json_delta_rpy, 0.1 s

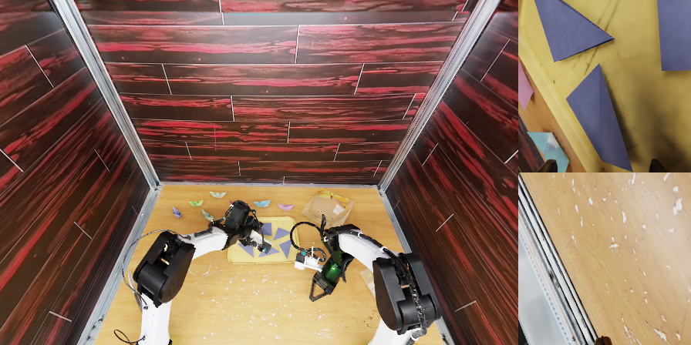R 180 -156 82, -52 50 -69, 53 -44 -72, 0. L 440 36 43, 51 -47 -72, -52 50 -69, 51. Camera -57 -1 888, 70 4 -71, 4 -100 -1

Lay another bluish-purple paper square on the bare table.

{"left": {"position": {"x": 2.0, "y": -2.1, "z": -0.9}}}
